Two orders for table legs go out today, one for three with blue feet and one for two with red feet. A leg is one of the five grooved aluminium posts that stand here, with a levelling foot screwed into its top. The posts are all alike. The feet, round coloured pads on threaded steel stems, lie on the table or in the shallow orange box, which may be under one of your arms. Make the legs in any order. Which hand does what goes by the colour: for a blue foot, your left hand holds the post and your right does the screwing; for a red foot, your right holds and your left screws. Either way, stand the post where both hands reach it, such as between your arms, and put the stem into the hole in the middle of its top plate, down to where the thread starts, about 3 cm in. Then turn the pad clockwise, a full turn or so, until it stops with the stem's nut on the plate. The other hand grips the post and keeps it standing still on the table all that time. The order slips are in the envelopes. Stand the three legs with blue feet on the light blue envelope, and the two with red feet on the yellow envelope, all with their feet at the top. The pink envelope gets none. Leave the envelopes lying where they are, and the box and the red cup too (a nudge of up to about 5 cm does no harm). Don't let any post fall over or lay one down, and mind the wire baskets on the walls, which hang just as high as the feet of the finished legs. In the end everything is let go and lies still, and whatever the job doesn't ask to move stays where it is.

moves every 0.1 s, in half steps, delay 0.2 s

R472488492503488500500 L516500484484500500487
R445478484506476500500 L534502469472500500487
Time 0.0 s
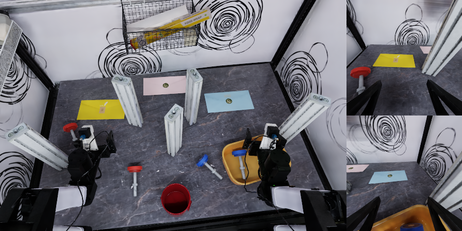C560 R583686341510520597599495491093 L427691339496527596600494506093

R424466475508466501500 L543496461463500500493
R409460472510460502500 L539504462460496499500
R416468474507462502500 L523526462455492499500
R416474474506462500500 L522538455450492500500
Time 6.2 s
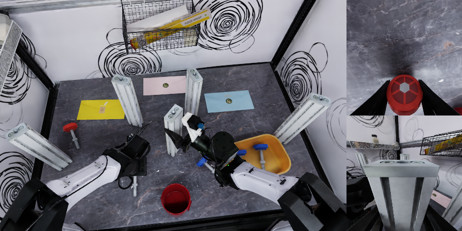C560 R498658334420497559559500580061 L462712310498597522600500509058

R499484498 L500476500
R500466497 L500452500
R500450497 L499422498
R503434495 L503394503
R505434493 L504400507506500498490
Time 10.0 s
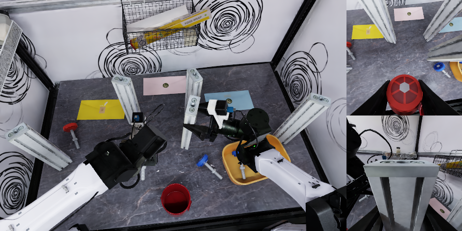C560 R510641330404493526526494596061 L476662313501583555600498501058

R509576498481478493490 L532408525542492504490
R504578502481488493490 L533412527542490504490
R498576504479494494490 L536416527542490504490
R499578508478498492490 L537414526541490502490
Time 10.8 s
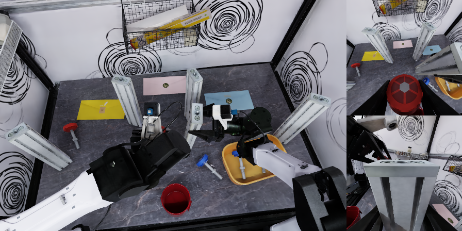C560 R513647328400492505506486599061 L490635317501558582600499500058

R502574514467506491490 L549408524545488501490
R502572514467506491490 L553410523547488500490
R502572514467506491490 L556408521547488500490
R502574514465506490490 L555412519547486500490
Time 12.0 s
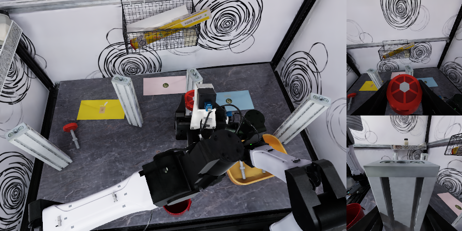C560 R513658330400497509509501600061 L515605325492508599600503508058

R500494497 L491476523511486491490
R500494497 L494480508508494491490
R500494497 L500486506505496491490
R500494497 L501492504504498492490
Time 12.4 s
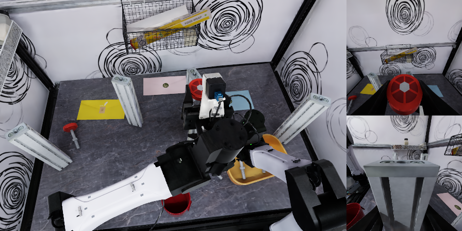C560 R513658330400498510510500600061 L516603330484502599599503516058

R500494497 L501492504504498492490
R500498497 L501510510503490495490
R499502496 L500524513502484496490
R499504496 L502536514502482499490
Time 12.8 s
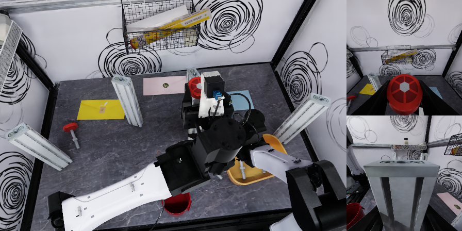C560 R513658330400498510510500600061 L515601330483501599599500517058

R500506497 L502530512498486501490
R499506496 L500526506498488501490
R499508496 L497526503498488501490
R500510497 L498526501500488500490
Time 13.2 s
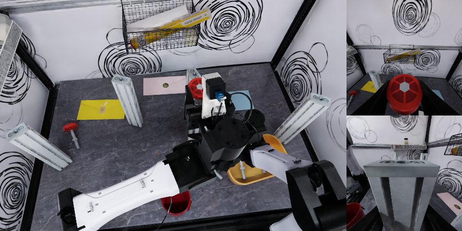C560 R513658330400498510510500600061 L516604332476501597597498524058

R499510496 L500528503500488500490
R499510496 L503526503498492501490
R500510497 L505532503497492505490
R499510496 L507534502497492505490
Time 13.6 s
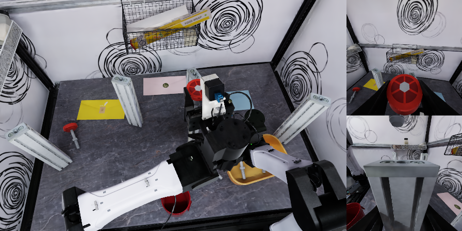C560 R513658330400498510510500600061 L514605332470501595595496530058

R499510496 L507530502497494505490
R499510498 L507522502
R499510498 L507516502
R499510498 L506514500
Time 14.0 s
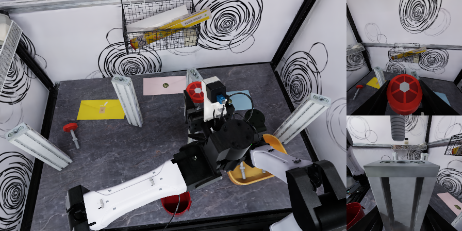C560 R513658330400498509509500600061 L514608332466501594594498534058

R499510498 L507514502
R499510498 L507514502
R500510500 L507512502
R500510500 L507512502
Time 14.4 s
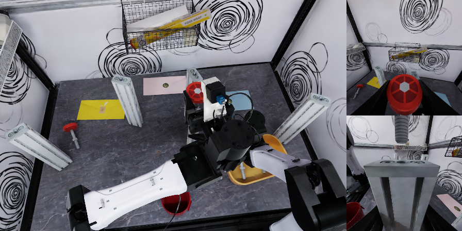C560 R513658329400497509509498600061 L514609332465501594594497535058

R498510501 L504508502
R498510501 L503504500
R498510501
R501510502
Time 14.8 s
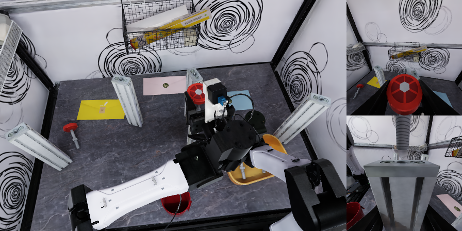C560 R514658329400497509509498600061 L515610332465501594594499535058

R501510502
R500510500
R500510500
R500510500
R500510500
R500508500
R500508500
R500508500
R500508500
R500508500
R500508500
R500508500
R500508500
R500508500 L499504498
R500508500 L497506497
R500508500 L496510498
R500508500 L496504498
R500508500 L493498498
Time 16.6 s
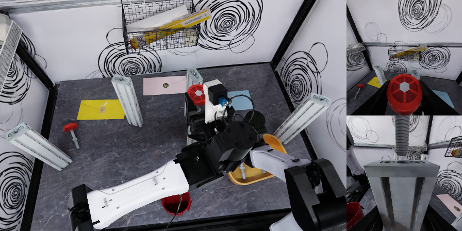C560 R514658329400497509509498600061 L515612332465501594594501535058

R500508500 L495496497503500495490
R500508500 L493498498503500495490
R500508500 L493496498503500495490
R500508500 L492500496
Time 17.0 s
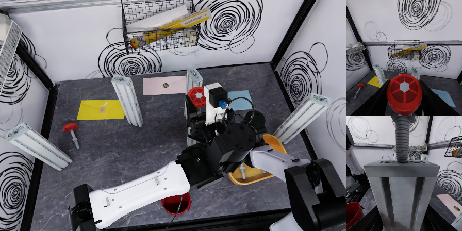C560 R514658329400497509509498600061 L515614333465501594594501535058

R500508500 L491502495
R500508500 L491502495
R500508500 L489500496
R500508500 L488494495
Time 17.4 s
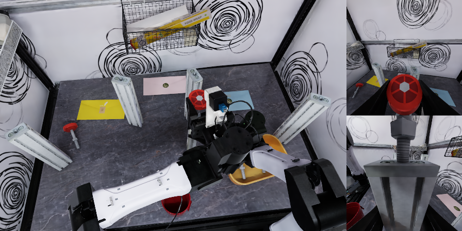C560 R514658329400497509509498600061 L516618333465501594594501535058

R500508500 L488496495
R500508500 L491498495
R499508498 L491502495
R499508498 L491504495
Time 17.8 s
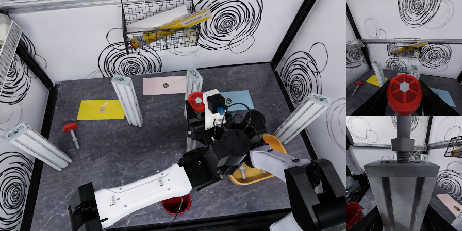C560 R514658329400497509509498600061 L516620333465501594594499535058

R500508500 L492506496
R500508500 L493508498
R500508500 L496508498
R500508500 L496508498498502507490
